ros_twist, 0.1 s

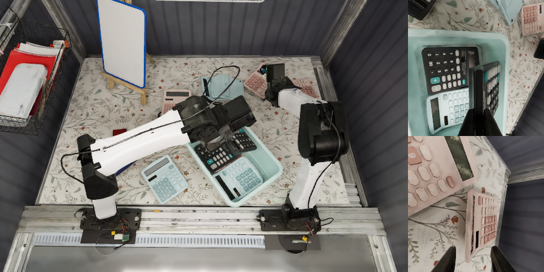R 497 -337 84, 61 -48 -63, 22 -67 71, 37. L 213 -64 237, 44 -19 -88, 50 -76 41, 8. Camera -126 -18 870, 46 1 -89, 1 -100 0

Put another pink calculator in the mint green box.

right_twist: {linear: {x: 0.000, y: 0.000, z: 0.000}, angular: {x: 0.00, y: 0.00, z: 0.00}}
right_gripper: {position: 0.036}
left_twist: {linear: {x: 0.000, y: 0.000, z: 0.000}, angular: {x: -0.01, y: 0.03, z: 0.04}}
left_gripper: {position: 0.000}
